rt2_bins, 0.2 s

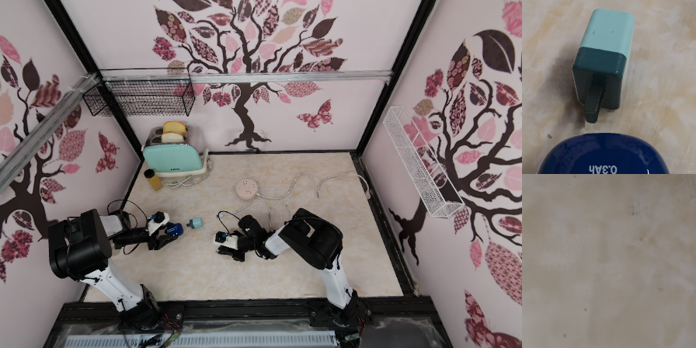R 214 101 14, -1 87 -50, 100 1 0, 8. L 288 301 34, 38 -75 -55, -89 -45 0, 56. Camera -123 -56 869, 64 0 -77, -2 -100 -1

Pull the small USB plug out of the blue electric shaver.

0 128 128 128 128 128 128 255 131 131 125 128 128 131 211
